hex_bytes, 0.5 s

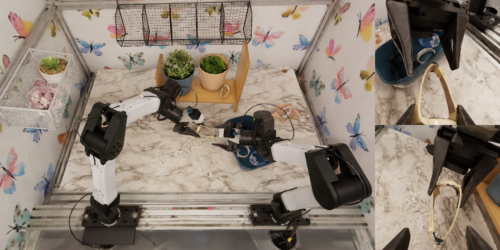R 96 743 439, -91 31 27, 13 -42 90, 60. L 28 741 466, 80 52 -29, -41 14 -90, 42. Camera 883, -2 83 55, 100 2 0

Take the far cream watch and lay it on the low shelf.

8018018A080780180351680080080080080080091C
